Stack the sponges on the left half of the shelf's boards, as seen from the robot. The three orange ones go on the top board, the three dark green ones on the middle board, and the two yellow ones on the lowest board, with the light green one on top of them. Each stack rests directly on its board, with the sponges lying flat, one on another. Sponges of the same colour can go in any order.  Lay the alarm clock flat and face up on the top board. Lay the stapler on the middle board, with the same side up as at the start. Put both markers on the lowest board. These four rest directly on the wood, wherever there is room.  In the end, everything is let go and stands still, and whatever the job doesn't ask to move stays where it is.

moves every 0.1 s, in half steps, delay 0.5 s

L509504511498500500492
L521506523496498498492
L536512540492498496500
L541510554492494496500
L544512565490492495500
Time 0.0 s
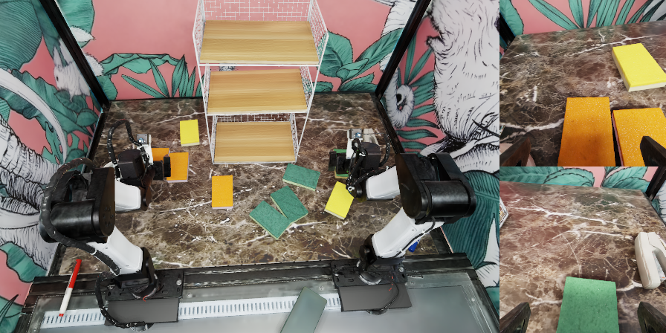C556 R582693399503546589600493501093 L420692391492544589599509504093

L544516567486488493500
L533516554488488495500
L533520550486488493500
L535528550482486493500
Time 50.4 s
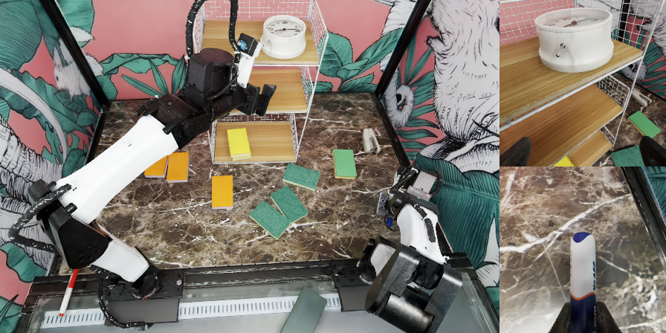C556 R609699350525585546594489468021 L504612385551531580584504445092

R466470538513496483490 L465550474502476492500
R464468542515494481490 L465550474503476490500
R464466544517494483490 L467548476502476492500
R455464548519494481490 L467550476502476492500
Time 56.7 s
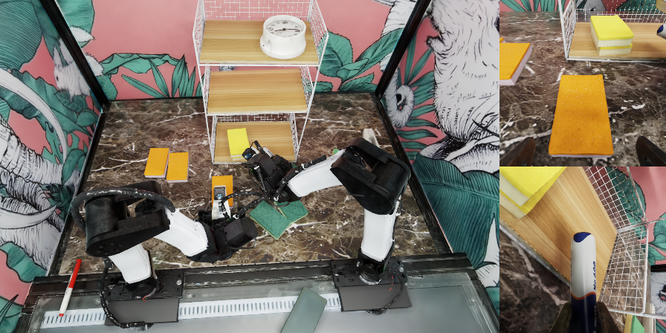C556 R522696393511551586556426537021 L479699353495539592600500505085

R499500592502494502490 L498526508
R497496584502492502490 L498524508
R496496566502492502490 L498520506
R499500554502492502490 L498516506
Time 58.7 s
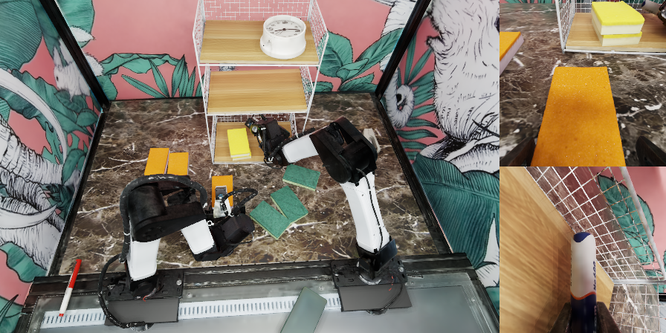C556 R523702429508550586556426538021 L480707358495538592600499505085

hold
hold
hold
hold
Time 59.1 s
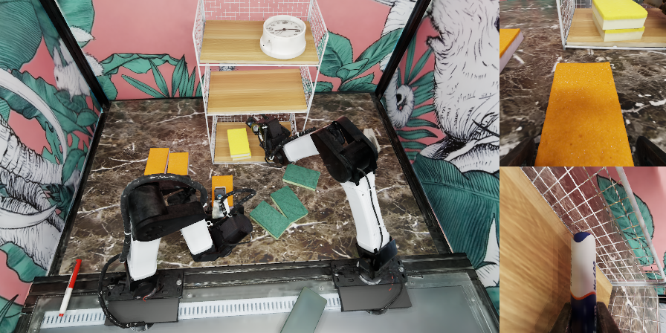C556 R524702430507550586556426538021 L479708358496540592600500504085

hold
R500500500500500500514 L500500500500500500460
R500500500500500500514 L498500500500500500460
R500500500500500500512 L500500500500500500460
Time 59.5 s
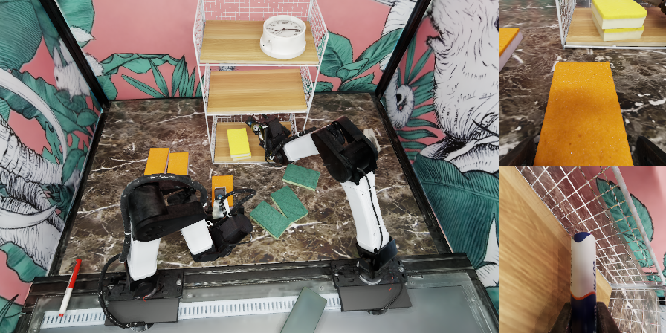C556 R523701430506550587556426538021 L479708358496540592600500504085

L500500500500500500460
L500500500500500500460
L500500500500500500460
R499496486 L500486500
R497490474 L500474498
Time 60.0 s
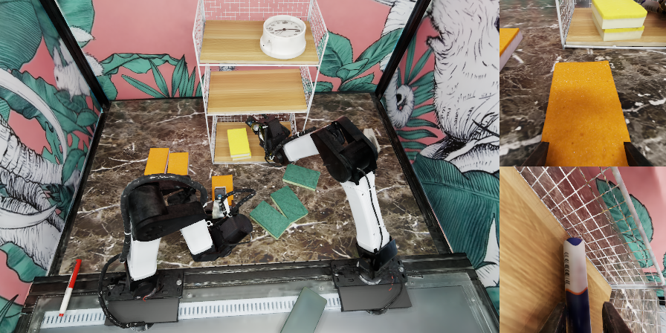C556 R523701431506549587556426538033 L479708358496540592600500504054

R499484452 L500452500
R502476432498504500500 L502432500500502498490
R499470414498506504500 L502420504
R499464412501510510500 L502416504498504504490
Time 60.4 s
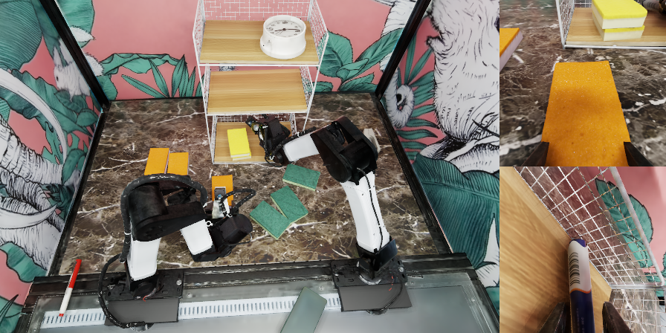C556 R523701431506549587556426538033 L479709358496540592600500504054

R504462422503512512500 L504426506498506508490
R516462425503516518500 L500426508497506510490
R524464423503520520500 L500424508495506510490
R529466413503522524500 L502414508496506508490
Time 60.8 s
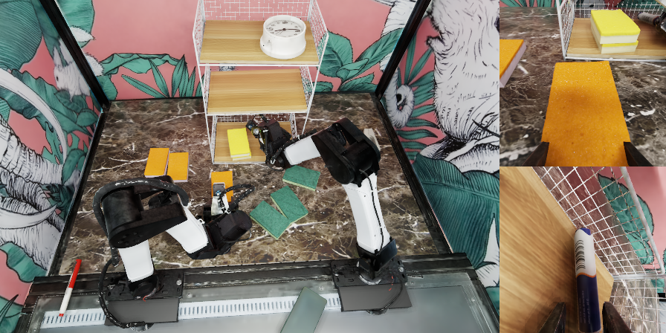C556 R523702425507550586556426539033 L479701358497539592600498504054

R522470433503518518500 L502432506496504506490
R528476437503518520500 L500434506496506508490
R537480438503520522500 L498434506495506510490
R548482427503522526500 L499414510496506506490
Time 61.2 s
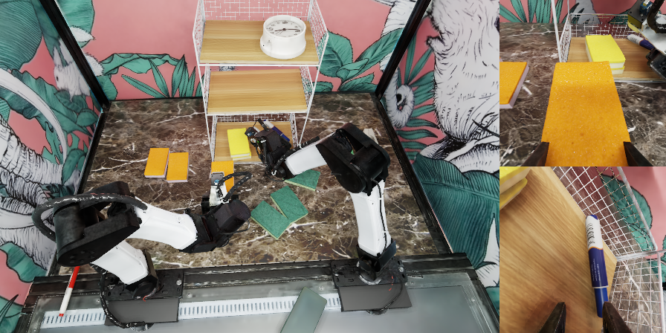C556 R523699413506551586561429537033 L480688359500538592600497501054

R535480442503516520500 L504424508
R541480452505516522500 L502424508498506502490
R549486455503518524500 L500428506498506506490
R563490449503520526500 L500412508498508506490
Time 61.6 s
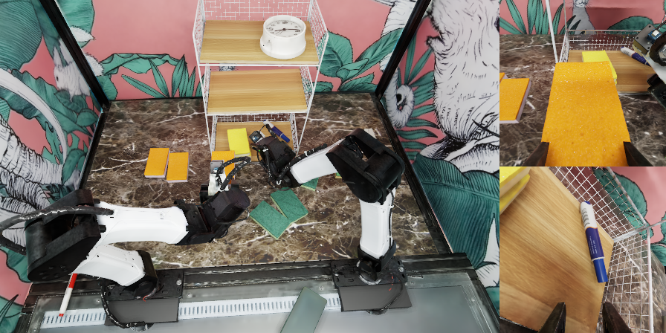C556 R525696404507551586570436532033 L480677360501539592600498499054

R546484462505516522500 L502420508
R552484473505516524500 L500420506500506500490
R561488477505516526500 L498420506498506502490
R578492474504518530500 L498406508500506502490
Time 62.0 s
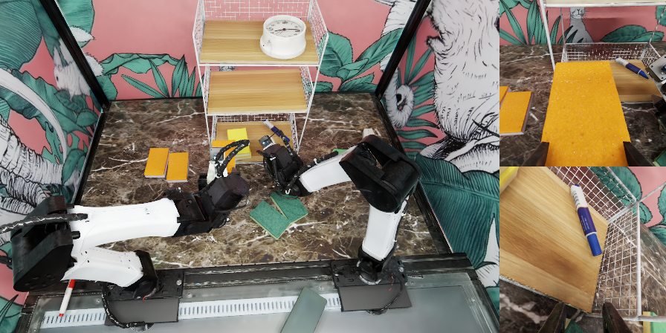C556 R532695395508552585578444526033 L481665362503540592600500497054

R555492479505512524500 L498418506
R551490485505510526500 L496420504500506500490
R555492487504510528500 L496420504498508502490
R573496484504514532500 L498402508500508500490
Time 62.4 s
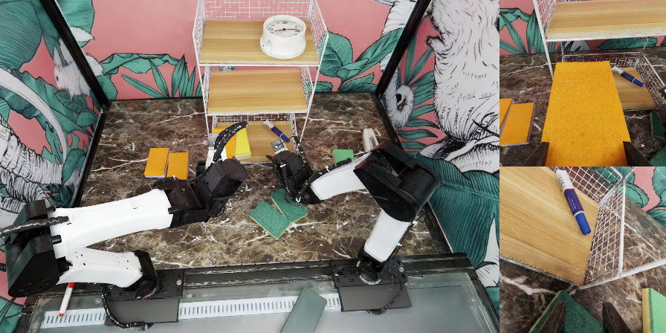C556 R538695390509552585584451521033 L482655363505540592600500494054

R553494487505510526500 L500420506500506498490
R549494489505508526500 L500428506498506502490
R553496489504506528500 L500432506496508504490
R573498486504510530500 L501414510498508504490
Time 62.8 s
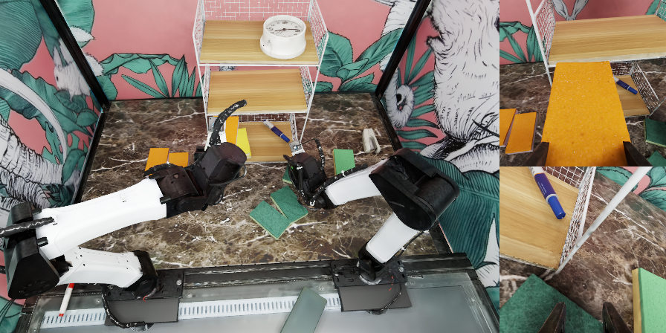C556 R548695388510552585591460514033 L483643365507540592600500492054

R549496487503506524500 L498428504500506500490
R539496488505502524500 L498430504500506502490
R541496490505502524500 L498434506498506504490
R553502487503506524500 L499424510498508504490
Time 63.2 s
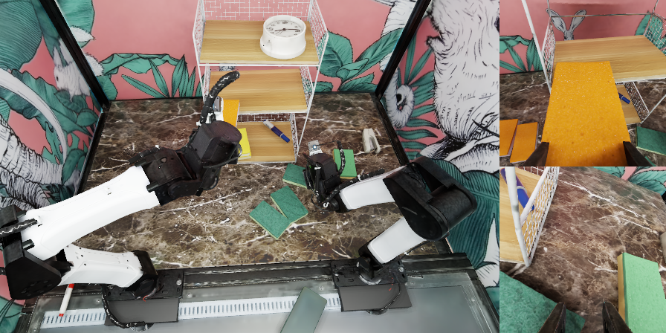C556 R561695387511553584596472505033 L483629367510539591599500490054

R543500488503504520500 L498428506498506500490
R525498489505500518500 L496442502498506502490
R519498489503498516500 L498456502498506502490
R517498489503498514500 L498464504498506502490
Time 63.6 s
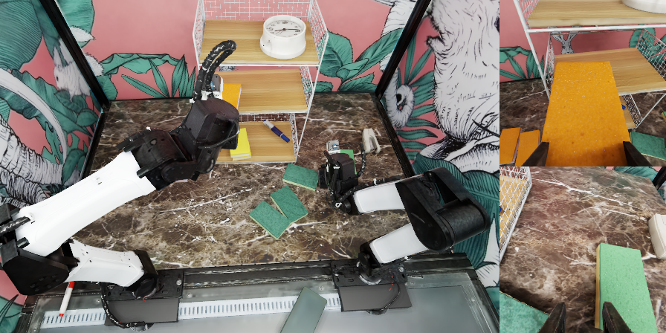C556 R570695386510553584598482500033 L484619368512539591599499487054

R513496491503498512500 L496466502
R509498488503498510500 L496466502
R507500488504498508500 L496468500
R507498488504500508500 L496470500
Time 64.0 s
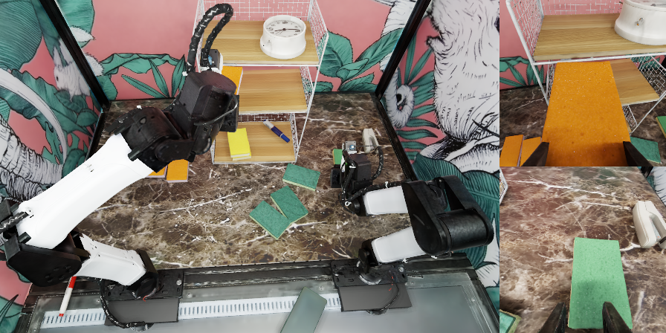C556 R578696385510554583599490494033 L484608370514539591599499485054

R509498490504500508500 L496470500
R509498490504500508500 L496470502
R507498490502500506500 L496474502500502498490
R501498488 L496480500
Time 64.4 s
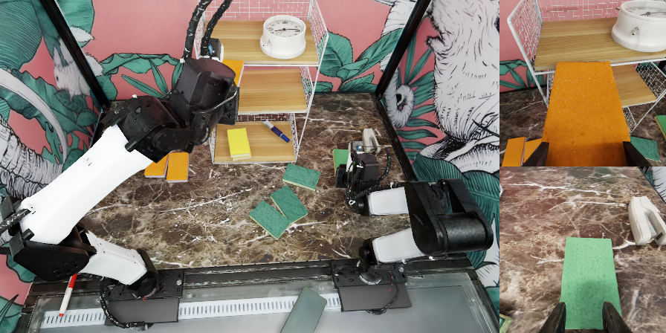C556 R582696385508554583600495493033 L484604371515540591599500484053

R497498488 L496484498
R497498488 L496486498
R499502488 L496484498
R499504488 L496484498
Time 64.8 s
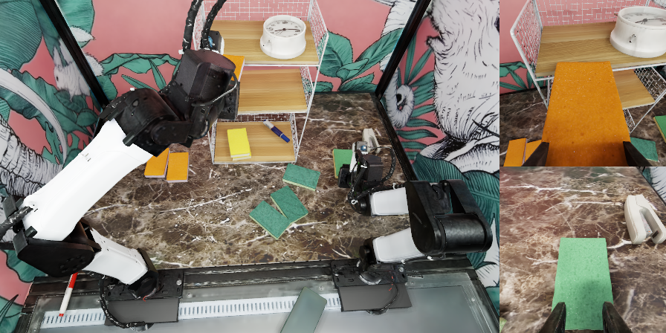C556 R584696385508554584600498492033 L485602371515540590599501483053

R499504488 L496484498
R498504492 L498492500
R500504494 L498494500
R500504496
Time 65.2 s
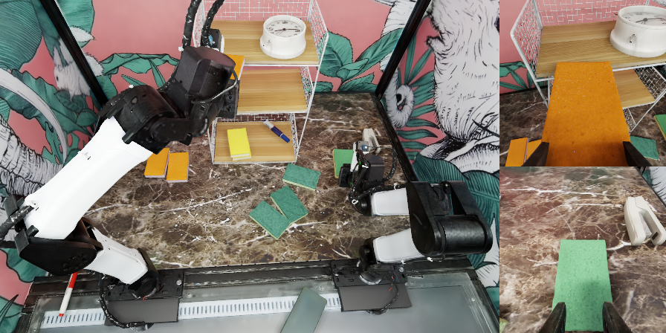C556 R584696385507553584600499493033 L485602371515541590599501483053

R500504498
hold
hold
hold
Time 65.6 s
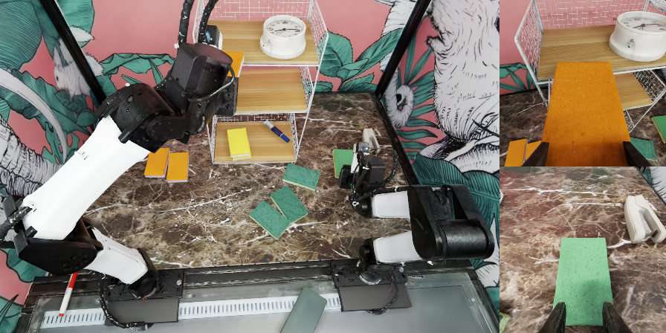C556 R584696384506553584600500493033 L484600371516540590598500483054

R500504502502500500540 L501502512
R500510504502500500540 L503502526
R500516506502500500533 L505504548
R499518510502500500513 L515504563
R499516512504500500507 L520504577
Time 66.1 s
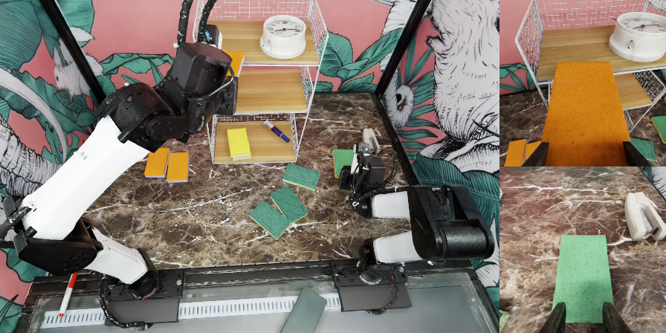C556 R584696384506554584600500493033 L484600371516540590598500482054

R499514516506500500500 L525502586504506496490
R499508514506500500500 L522496565506506496490
R499508514508500500500 L524494567506508496490
R499506514508500500500 L526492566506508494490
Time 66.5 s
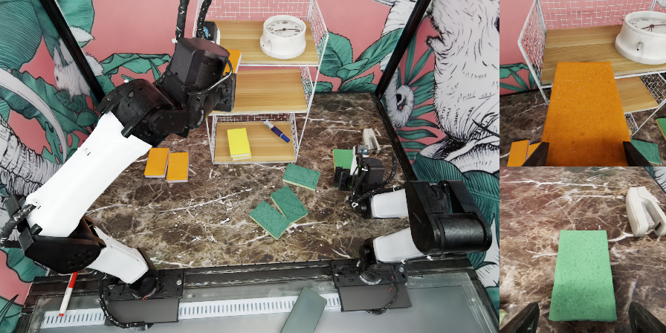C556 R584699383506555583600500493081 L483600376514541590599501484054

R499510514506500500500 L524490571506506494490
R499506512506500500500 L521496557504504496490
R499502512508500500500 L522500545504504496490
R499502512508500500500 L520498537504504496490
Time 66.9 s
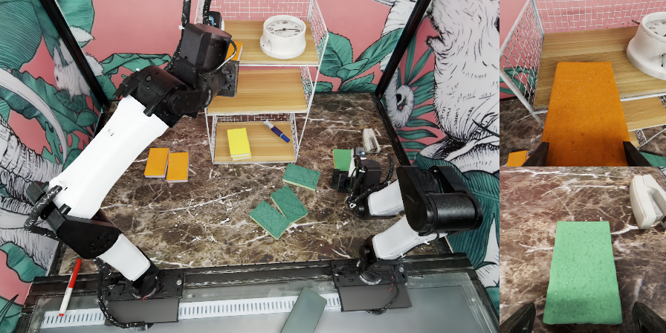C556 R584703384507556582600500492084 L484603388513542590599502485054

R499504510 L516496535504504496490
R499502510 L514496533504502496490
R499500510 L512500529504502496490
R500502508 L513500525
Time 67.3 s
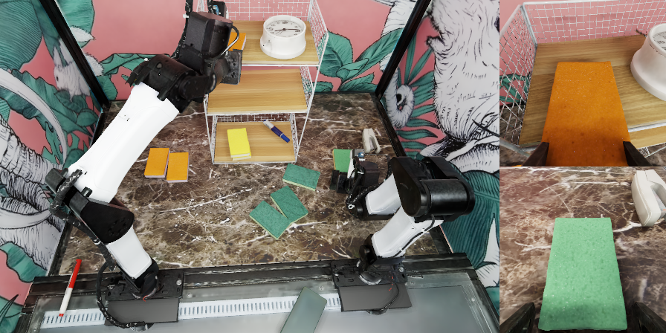C556 R584705385507556583600500492084 L486604398515542590599501484054

R500504508 L513500525
R500504508 L513498527
R500502508 L511498525
R500500506 L511496519
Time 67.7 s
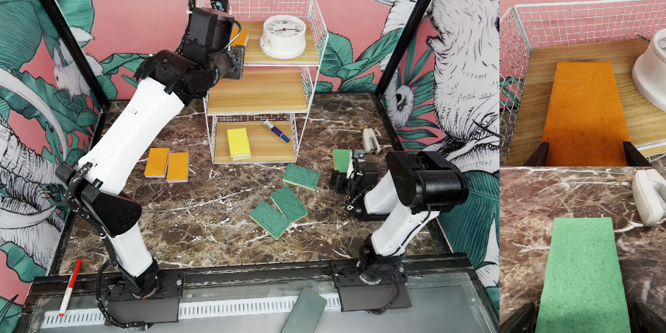C556 R584706386507555583600500492084 L487604402515542590599501483054

R500498506 L509496513
R500498506 L510496509
R500500504 L508496508
R500500504 L510496509
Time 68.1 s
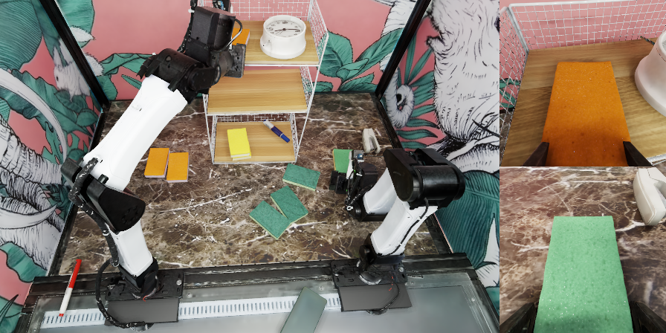C556 R584707386507555583600500492084 L488605405516541590598501483054

R500500504 L508496508
L508498508
L506498504
L504498502
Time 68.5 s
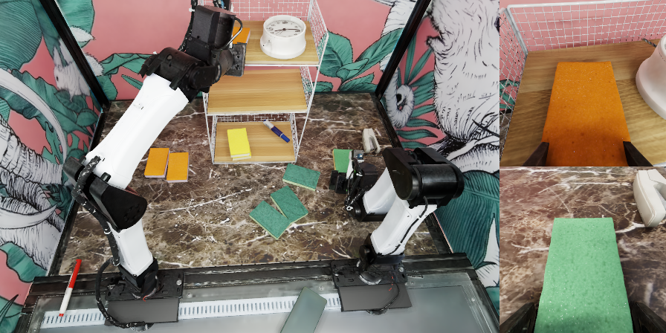C556 R584707386507554584600500492084 L488605406516541590598500482054

hold
hold
hold
R500500502500500498460 L500500500500500500527
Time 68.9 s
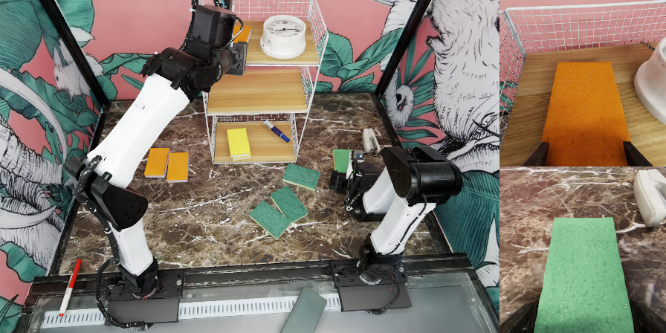C556 R584708386507554584600500492084 L489605407516540590598500482054

R500500502500500500460 L500500498500500500527
R500498502500500500460 L500500498500500500523
R500498502500500500460
R500498502500500498460
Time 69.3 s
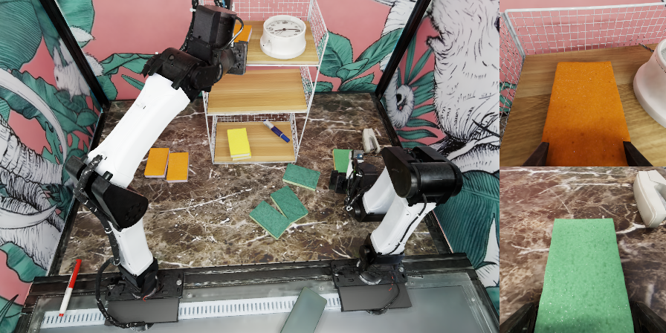C556 R584707386507553584600500492084 L489604407517540590598499482054

R500500500500500500460
hold
R500496498 L499494486
R502490498 L498488472
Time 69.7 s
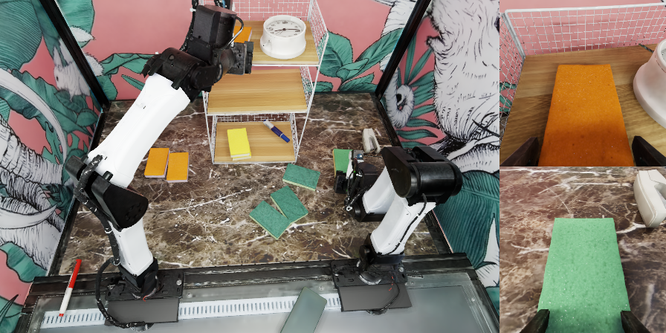C556 R584707387507553584600500492053 L489604407517540590598499482079

R500484498 L489484449
R500476498 L482480425496498500500
R494476496 L459494412490496501500
R490480491 L439506410486494499500
R487486489 L434526424482494501500
R481488487494500500490 L434544432478494503500
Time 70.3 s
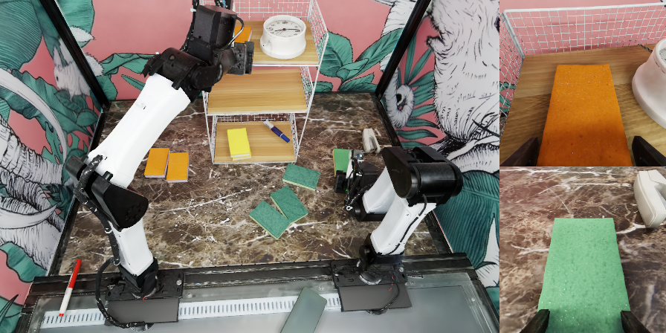C556 R584707387506554584600500492053 L490604406517540590598499482079

R479488483494502500490 L433556440476494503500
R477486481494502500490 L429566440472496502500
R487490485494504498490 L447548453478496501500
R483494481494504498490 L447544451480498499500
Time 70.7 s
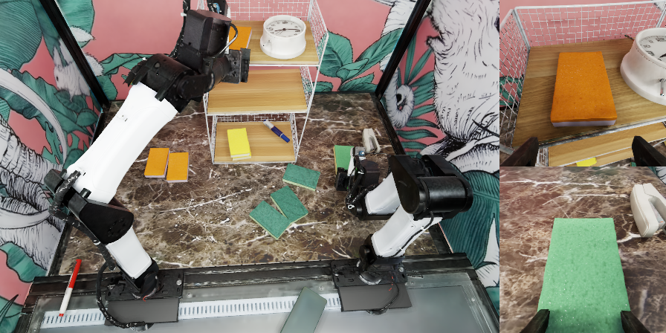C556 R583703387506552585600501493053 L486602395519541589598498480079

R475492477494504498490 L445550449478500499500
R465486474 L433564442474498501500
R479488479498506500490 L449546453480498501500
R485494477496508500490 L453546451480500499500
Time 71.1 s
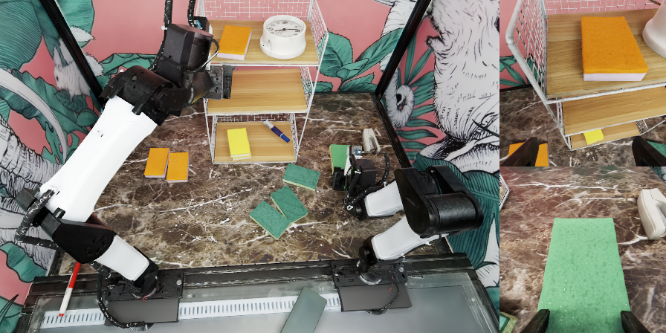C556 R579699385504552585600501494053 L475609386515551585599498483079

R483498475494508500490 L449554451478502499500
R469492472496506500490 L435566444474500501500
R481492481498506498490 L451550453480502501500
R483492481498508498490 L457548452480504501500
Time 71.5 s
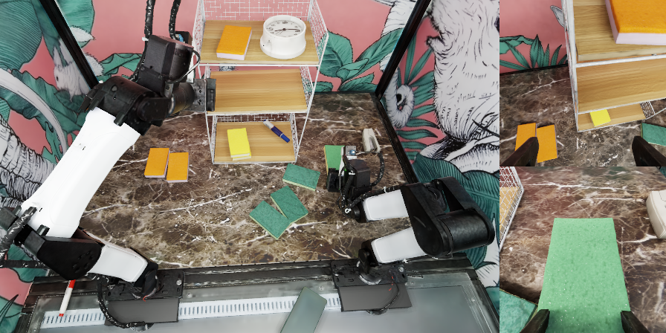C556 R573697383503553585600501496053 L468614381515557581599497485079

R483490481498508498490 L455554449478504501500
R471484478500506498490 L441568443474502503500
R483486487500508500490 L457554450478504503500
R485488485500510498490 L459552448478506501500
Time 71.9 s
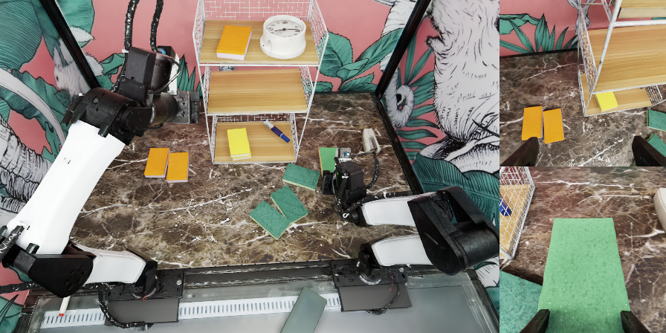C556 R568696379502554584600501497053 L459620376513563576599494487079

R483490483500510498490 L457556448478506501500
R469488478500506498490 L443568441474504501500
R483486485502508500490 L461554448478506501500
R483486487502508498490 L467552448478508499500
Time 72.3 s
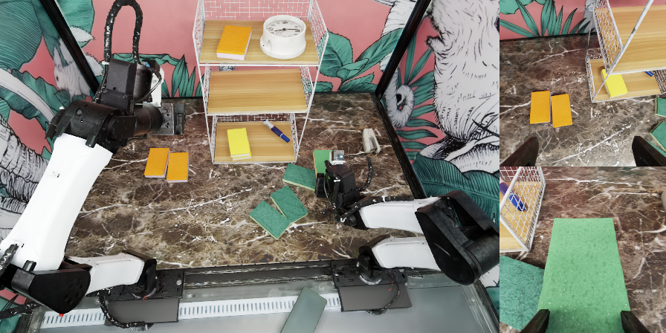C556 R563695376502555584600501498053 L450626371512569571599493490079

R479486485502508498490 L465556446478508499500
R465484482502506498490 L451566437474506499500
R479488489502508498490 L467554446478508499500
R481494489500510496490 L473552444480510499500
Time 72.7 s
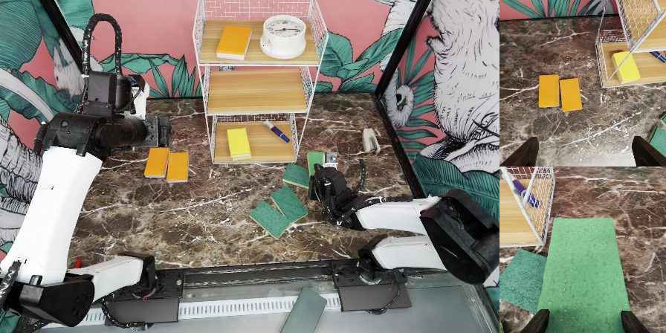C556 R557694373501556583600500498053 L441633365511575566599493492079

R477496489498510494490 L471554442480510499500
R461492486498506496490 L458564434476508497500
R476492491500508496490 L473550444480508497500
R480494493502508496490 L481550445480510497500
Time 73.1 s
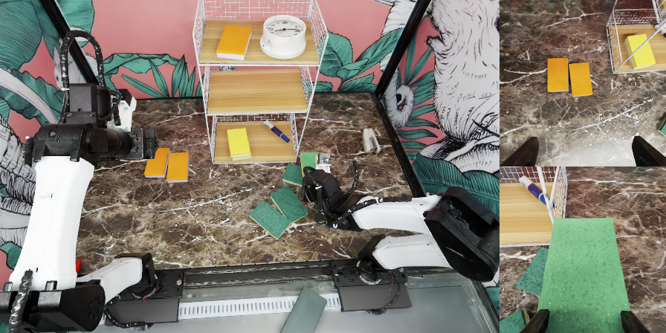C556 R551692371500555584600502499053 L432639360510580560600492495079

R476496493500508494490 L481552441480512495500
R460494492500506494490 L468562430478506495500
R474490497502506494490 L483548443482508495500
R478492497502508494490 L491546443484510495500
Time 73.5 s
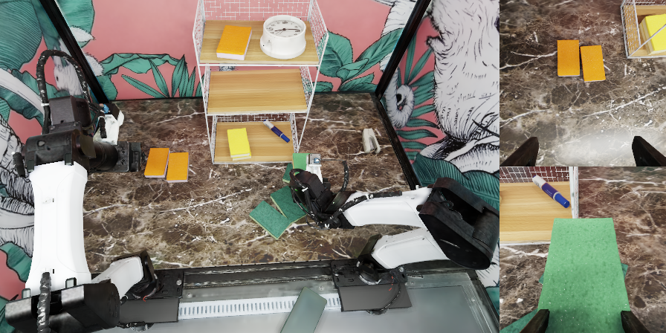C556 R544691370499555583600502499053 L424646354508584554600493497079

R478494497502508492490 L487546441486510495500
R460494496502504492490 L474558430482504495500
R474494497502504494490 L489546445484506493500
R478494499502506494490 L495544446486510493500
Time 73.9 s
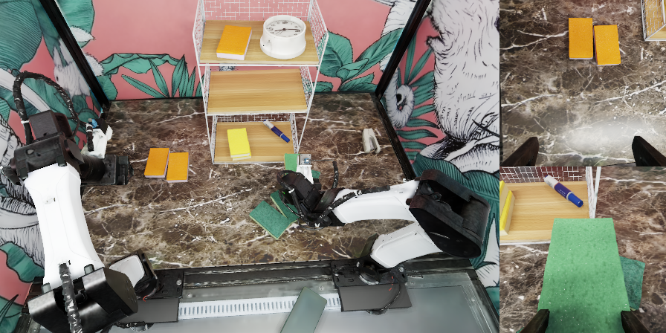C556 R537690369499556583600502499053 L416653347506588547600493499079

R476492499502506492490 L491548443486510493500
R462492500502504492490 L482560431484504493500
R474494499504504492490 L495548446486506491500
R478494499504504492490 L497546448488508493500
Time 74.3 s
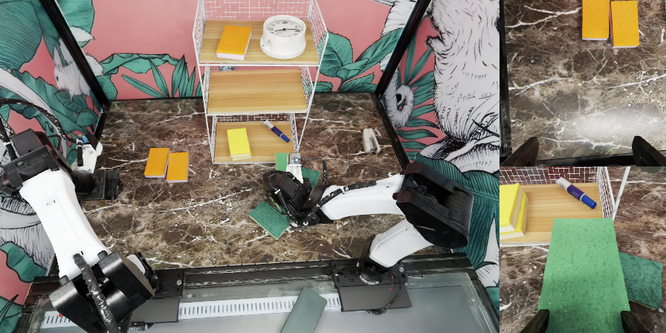C556 R529689369499556583600503499053 L408659340504591542600495501079

R474494501505504490490 L491548443488506495500
R462492502502504492490 L484558431486502495500
R472492500502504492490 L493544448488504495500
R476494501502504492490 L493544448490506497500
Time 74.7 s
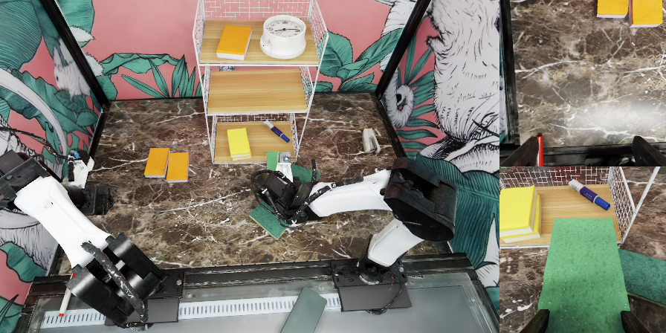C556 R522688369498555583600504500053 L402665332502593537600497503079

R476496501503504490490 L489546443490506499500
R464496502505504488490 L484558431488502497500
R476496499505502490490 L493546450490504495500
R476496499505502490490 L493544452490506497500
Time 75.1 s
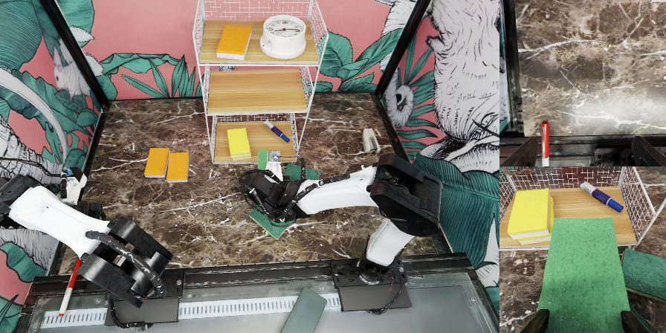C556 R515687370498555583600504500053 L397672324501594533600498505079

R476496501503504490490 L491546445490504499500
R460494504503504490490 L488556433490500499500
R472496500503502490490 L497544450492502498500
R478498499505502488490 L495544454494504498500
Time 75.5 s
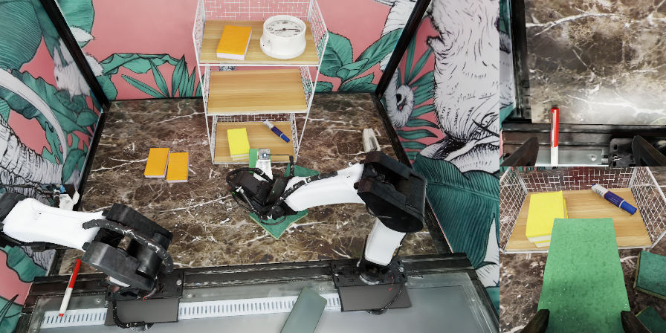C556 R508686371497555584600504500053 L391678316497596529600501507079

R478500499505502488490 L491544451494502500500
R470498500505502488490 L491550443494500498500
R474496499505502490490 L497544454494500496500
R484496499505504488490 L500536464494502498500
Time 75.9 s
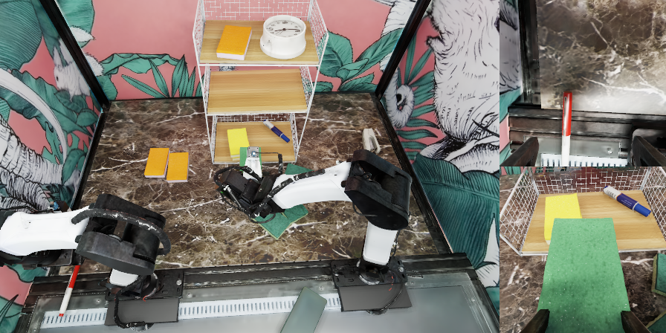C556 R500685371496555584600505501053 L386684307493597525599505509079

R490498499503504488490 L506532472
R492502500503504488490 L509532476498502494500
R496502498503504488490 L513530481498500492500
R500504496503502488490 L517526487500500492500
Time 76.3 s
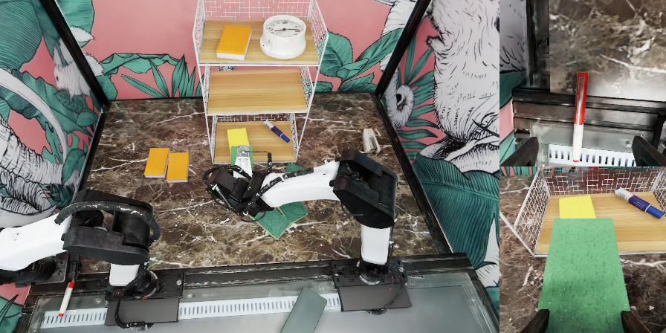C556 R494684372496554584600505502053 L381690298489597521599509511079

R500504496505502488490 L521522489500500492500
R502502496505502488490 L523522491501500490500
R500502498505502488490 L524522493501500488500
R498500498505502490490 L524524493503500488500
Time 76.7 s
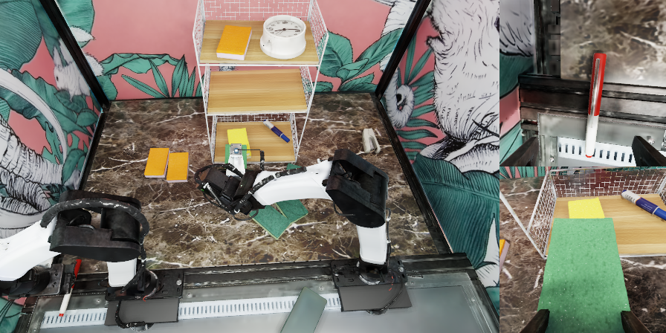C556 R490683373496554584600505502053 L377693293485597518599513511079

R502502498505502490490 L528522498503500488500
R504504496505502490490 L530518502503500488500
R508504496505504488490 L532514506503500486500
R508504496505504488490 L534514508505500486500
